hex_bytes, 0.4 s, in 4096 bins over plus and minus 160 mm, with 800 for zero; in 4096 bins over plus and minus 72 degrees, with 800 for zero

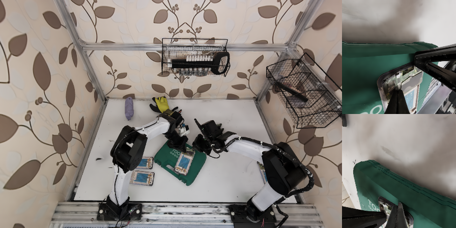R 124 825 442, -49 82 28, 73 57 -38, 0. L 67 824 420, 51 83 -25, 73 -56 -38, 0. Camera 899, 0 77 63, 100 1 0

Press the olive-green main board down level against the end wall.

83E7BB7B280D80F800FFF81C8537737E58107F2FFF
